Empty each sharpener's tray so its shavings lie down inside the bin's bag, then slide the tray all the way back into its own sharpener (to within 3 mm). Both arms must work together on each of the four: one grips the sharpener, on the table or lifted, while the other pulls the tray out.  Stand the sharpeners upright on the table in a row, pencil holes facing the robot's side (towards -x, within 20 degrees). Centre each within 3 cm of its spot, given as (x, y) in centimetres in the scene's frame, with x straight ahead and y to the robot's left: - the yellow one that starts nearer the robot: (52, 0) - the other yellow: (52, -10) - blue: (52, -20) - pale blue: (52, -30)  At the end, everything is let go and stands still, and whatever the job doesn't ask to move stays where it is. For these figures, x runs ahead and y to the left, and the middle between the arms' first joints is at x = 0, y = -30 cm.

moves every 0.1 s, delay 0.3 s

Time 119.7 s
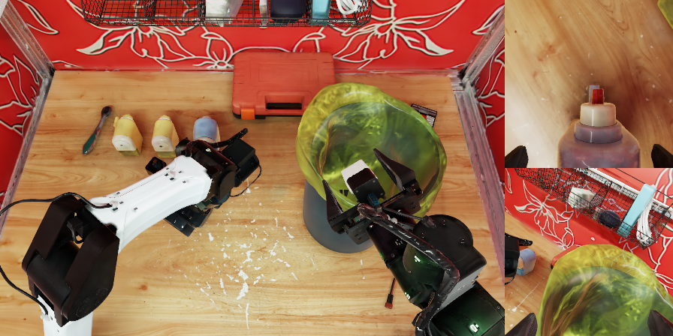C562 R536629319465515592583459538082 L463695332459589523550500587089

L499502502
L498501501
L498501501
L498501501
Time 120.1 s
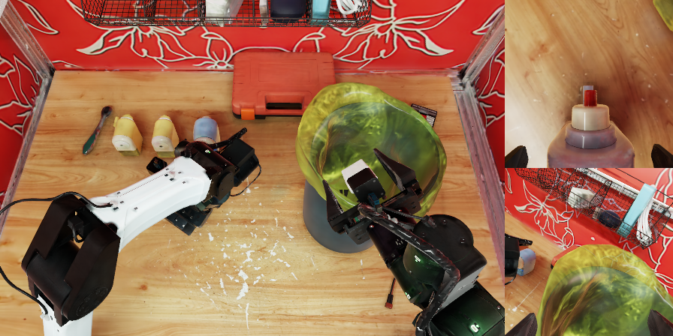C562 R536629319465515592583459538082 L463695333461589524550499586089

hold
hold
hold
hold
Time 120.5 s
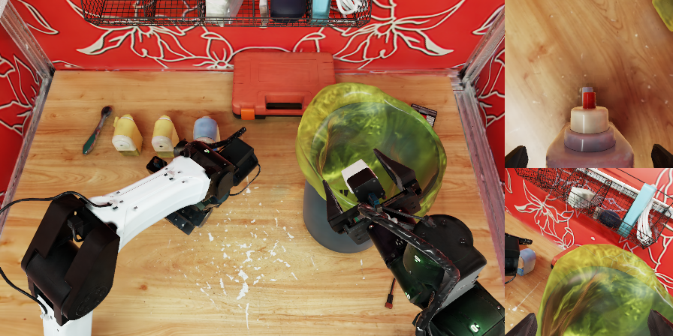C562 R536629319465515592583459538082 L463695333461589524551499586089

L500500500500500500460
L500500500500499500460
L500500500500499500460
L500500500500499500460
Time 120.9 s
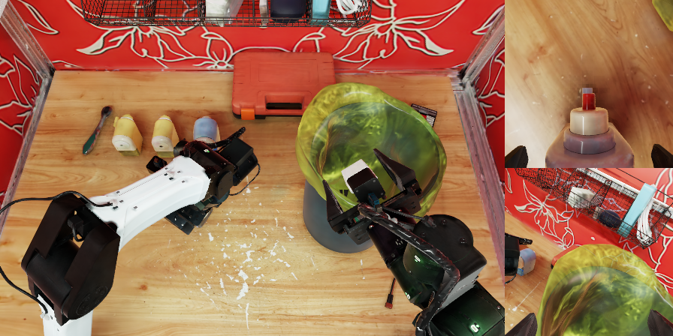C562 R536629319465515592583459538082 L463695333460589524551500586071

L500500500500500500460
L500500500500500500460
R490475487493497516500 L500496500
R480449474485494532500 L500492500
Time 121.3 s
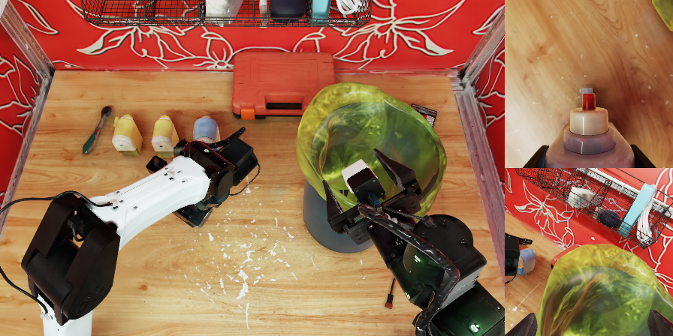C562 R536629319465515592583459538082 L463695333460589524551500586054

R471439468480492538500 L500481500
R468451468477491537500 L500470500
R468484477475491525500 L500451499502502493490
R465505484476492516500 L500436497505504487490
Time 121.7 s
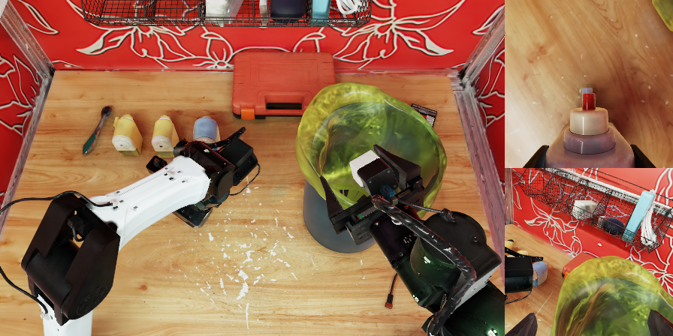C562 R531612313456510589587481545082 L463695333460589523551500586054

R463517490480492507500 L499419493509507479490
R463517492486493503500 L501404491514511472490
R464519496493493498500 L503403489517515469490
R465519498498494496500 L503411486518517470490
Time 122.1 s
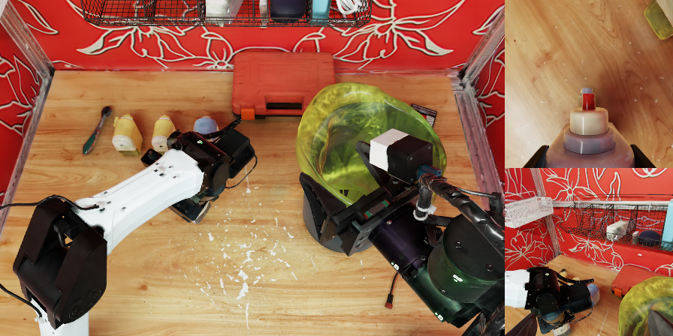C562 R520603307444515581583512555082 L462684334466591525552495585054

R464521502504494493500 L506429488517518475490
R462525505507494490500 L511440492518518477490
R462533508511494487500 L514459497514514483490
R462539509513493484500 L515471501511510488490
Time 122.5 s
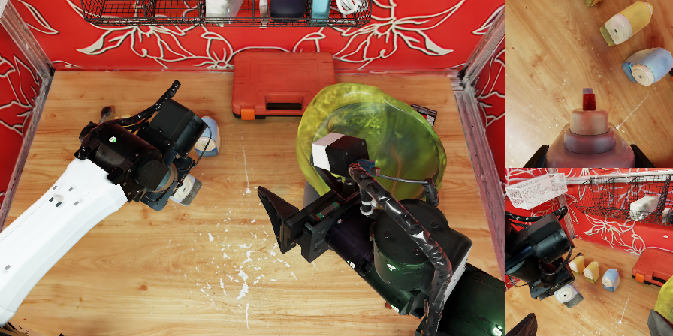C562 R508610307439523576579513560082 L459656330495590543555467577054

R463541510516493483500 L515479504508507491490
R464539510518493483500 L513482505507505492490
R466537510519493483500 L512482505507505492490
R468537510520493484500 L511482505508504492490
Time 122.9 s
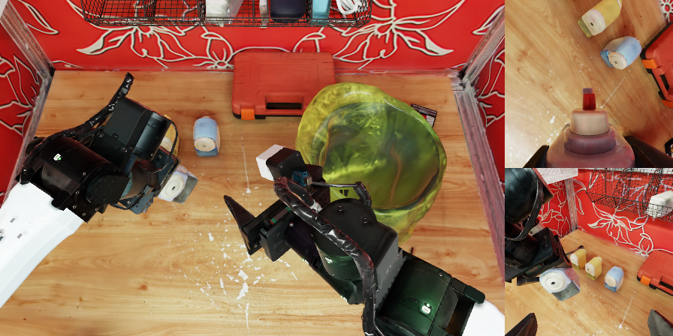C562 R496622310438527574576497565082 L459650328506588547558459570054

R471535509520493485500 L509483505507503493490
R473534508520493485500 L506485503506502495490
R475530507519494487500 L503490502504501497490
R477527506518494488500 L501495501
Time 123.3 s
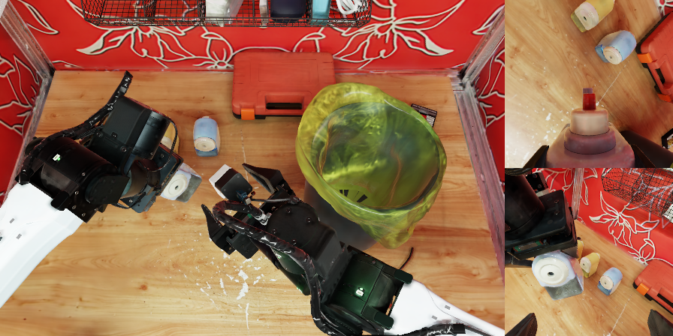C562 R487636314438528573569474568082 L461648329511586549559454567054

R482523505515495491500 L501498501
R485519504513495492500
R489512502509496495500
R492508501506497497500
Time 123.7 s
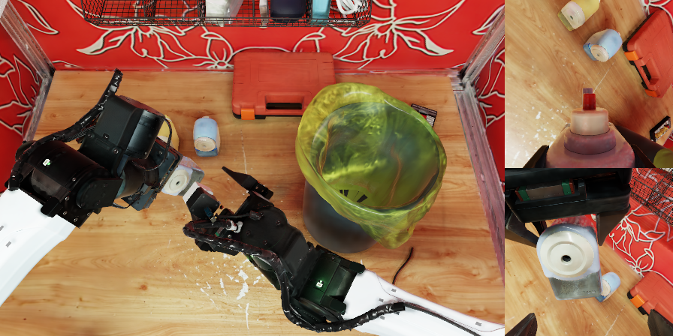C562 R480646318437526574560456567082 L462646329514584552558450565054

R495506499504498498500
R497505498503498498500
R498506497502498498500
R498506497
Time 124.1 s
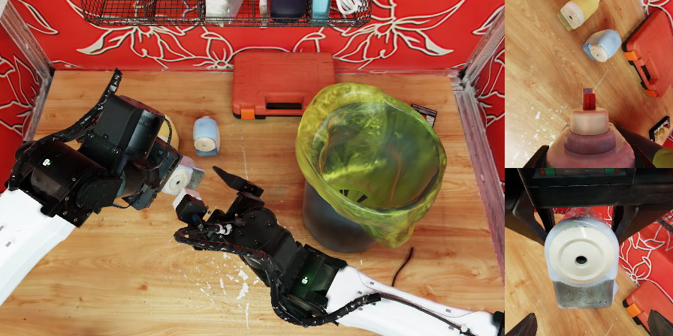C562 R478648320437523574557450565082 L462646329514584552558450565054

R498507497
R498506497
R498507497
R499508497
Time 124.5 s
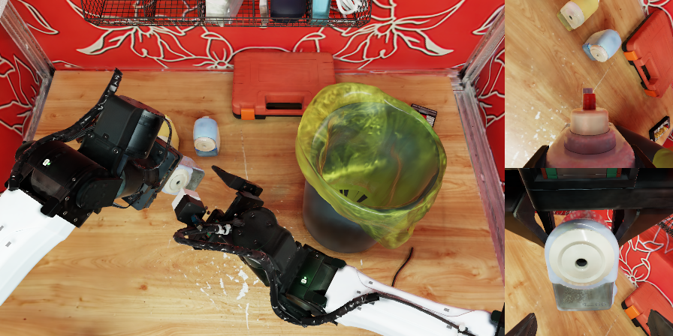C562 R477648320437523574557449564082 L462646329514584552558450565054

R499507497
R499504498
R499501498
hold
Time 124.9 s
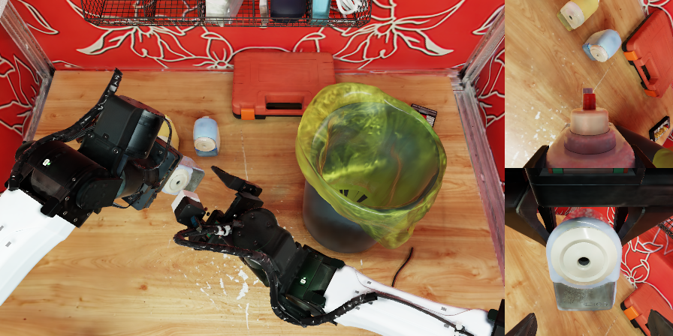C562 R477649320437523574556448564082 L462646329514584552558450565054

hold
hold
hold
hold
R499502501500500502500
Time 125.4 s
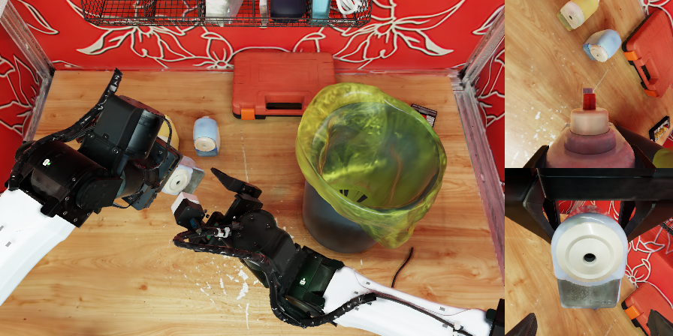C562 R477649319437523574556447564082 L462646329514584552558450565054

R498503503500500504500
R494503507500500504500
R490503511500500504500
R490499513500500503500
R491494513500500504500
R493486513501501505500
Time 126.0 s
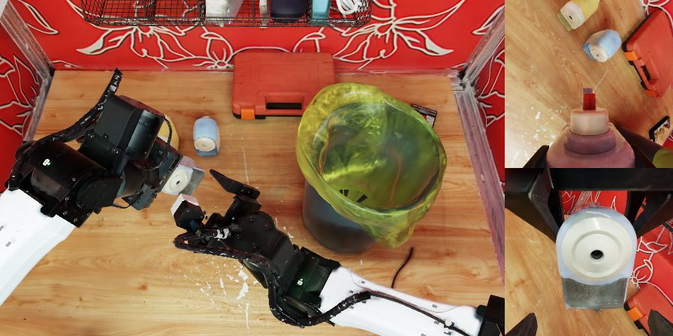C562 R476653320436523573555448565082 L462646329514584552558450565054

R494482512501502506500
R496484510501502505500
R498486508501501504500
R499487508501501504500
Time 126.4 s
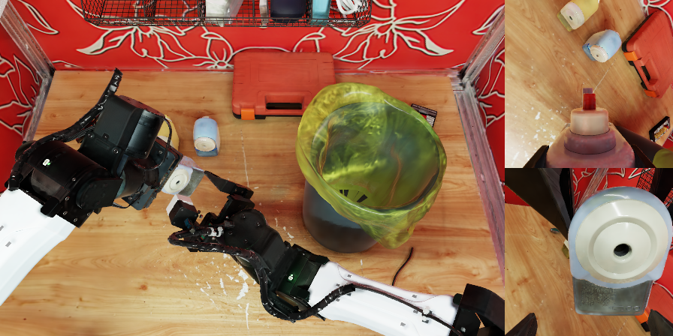C562 R473655321435524572554448566082 L462646329514584552558450565054

R499487508501502504500
R500488508501502504500
R500489506500502503500
R500493504
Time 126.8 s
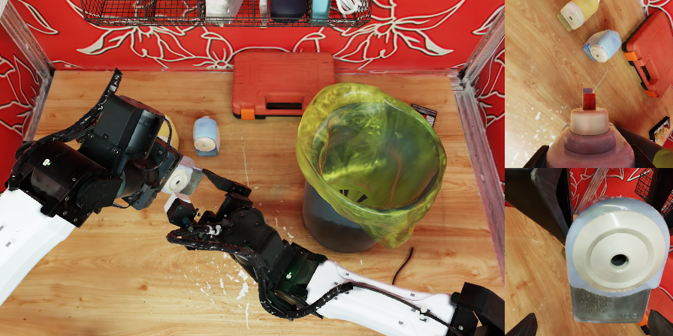C562 R473654322435523572555448566082 L462646329514584552558450565054

R500497502
hold
R501503500
R501503500
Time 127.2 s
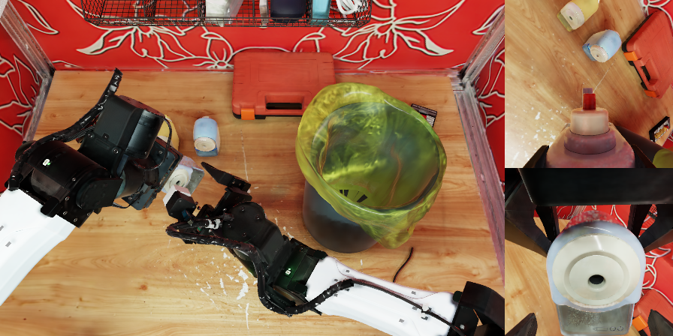C562 R472651323435520573557450565082 L462646329514584552558450565054

R501503500
R501503500
hold
hold
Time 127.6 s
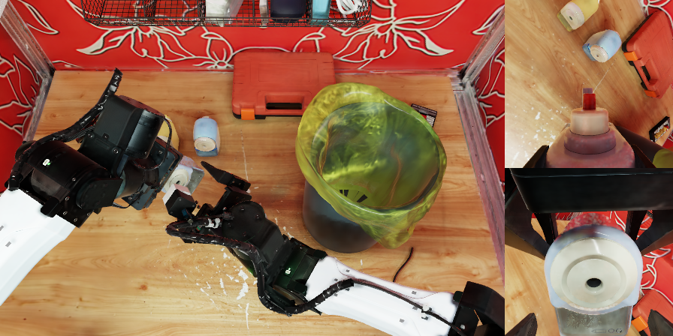C562 R472651323435521573557450565082 L462646329514584552558450565054

hold
hold
hold
hold
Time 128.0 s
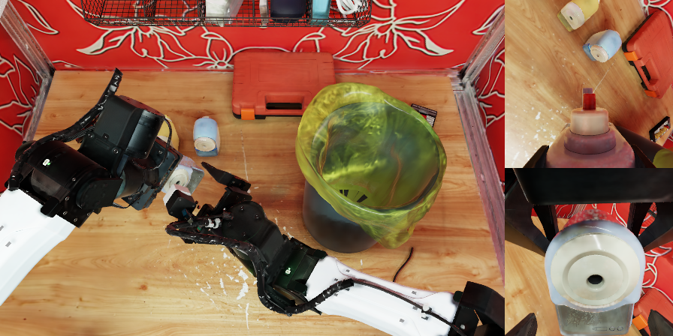C562 R472651323435521573557450565082 L462646329514584552558451565054

R499500501
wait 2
R499500500501500500460
R499499500501500500460
R500499500501500501460
R499500499500499500460
R499499499500499500460
R499499499500499500460
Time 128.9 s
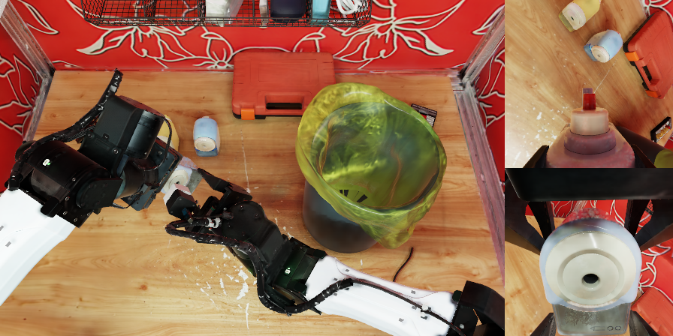C562 R473652324436521573557450565053 L462646329513584552558451565054

R501501499
R502502499
R505501497
R508501494
R510500491
R513499488
R512498487
R511498489
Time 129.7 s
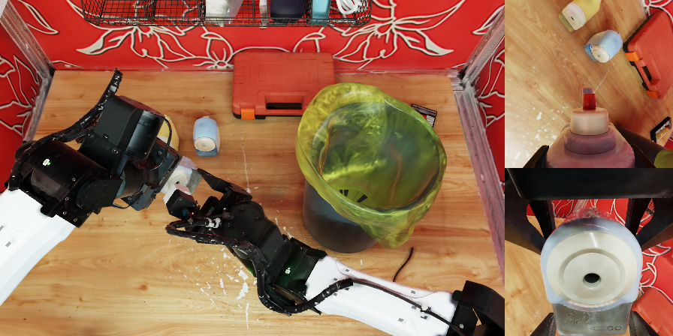C562 R473652323435521573557450565053 L462646329513584552558451565054

R509500492500501499515
R507501493500501499515
R506501493500501499514
R506500493
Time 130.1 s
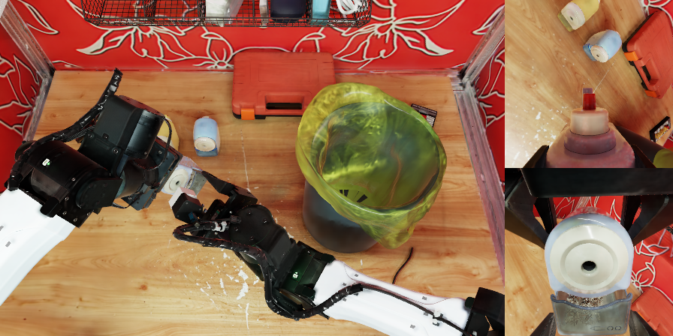C562 R475651322435521573557450565054 L462646329514584552558451565054

R506500493
R505500495
R500500500
R495502504
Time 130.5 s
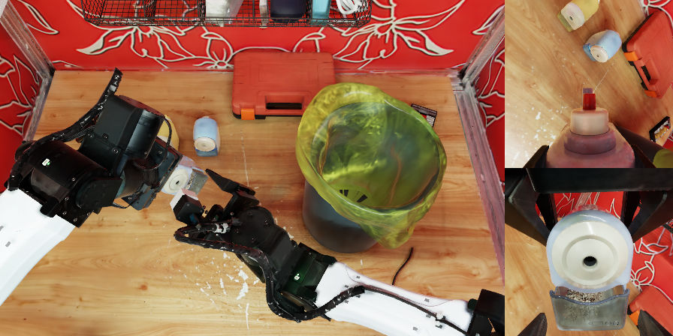C562 R476651321435521573557450565067 L462646329514584552558451565054

R493502506
R491502508
R491502508
R492501507
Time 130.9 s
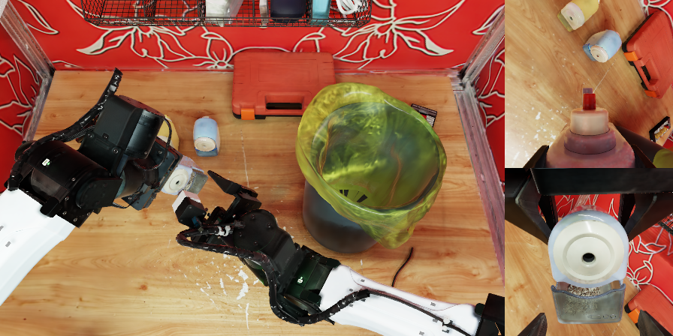C562 R476650320435521574557450565067 L462646329514584552558451565054

R494500506
R495499505
R495499505
R496499504
